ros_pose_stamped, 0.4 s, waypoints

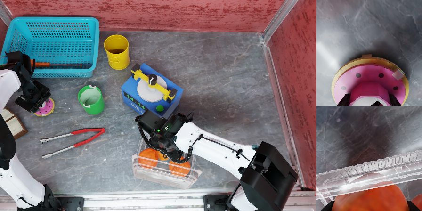R 191 -73 46, 3 -1 -100, -46 -89 -1, 65. L 365 393 32, 4 6 -100, 85 -53 1, 36. Camera 13 2 851, 39 -6 -92, -2 -100 6
right_pose: {position: {x: 0.1910, y: -0.0726, z: 0.0460}, orientation: {x: 0.972, y: -0.236, z: 0.017, w: 0.001}}
right_gripper: {position: 0.0655}
left_pose: {position: {x: 0.3645, y: 0.3929, z: 0.0316}, orientation: {x: -0.873, y: -0.487, z: -0.033, w: 0.015}}
left_gripper: {position: 0.0359}

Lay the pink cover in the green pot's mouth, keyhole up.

right_pose: {position: {x: 0.1895, y: -0.0751, z: 0.0515}, orientation: {x: 0.972, y: -0.236, z: 0.015, w: 0.006}}
right_gripper: {position: 0.0626}
left_pose: {position: {x: 0.3562, y: 0.3902, z: 0.0528}, orientation: {x: -0.873, y: -0.487, z: -0.023, w: 0.021}}
left_gripper: {position: 0.0331}
